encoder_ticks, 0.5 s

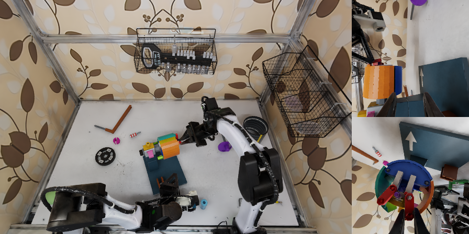R joints 15 103 85 -57 -47 84, 332 -85 185, -2 75 -66, -89 -32 -32, 11. L joints -82 107 41 36 -63 56, 199 -55 105, 94 -26 -24, -26 -4 -97, 34. Camera -112 -78 901, 63 3 -78, 2 -100 -2
2220,3223,3020,1395,1518,3006,11,1112,3270,2516,2457,1327,2685,34

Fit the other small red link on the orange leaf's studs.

2219,3245,3039,1390,1515,3005,0,1112,3270,2516,2457,1327,2685,34
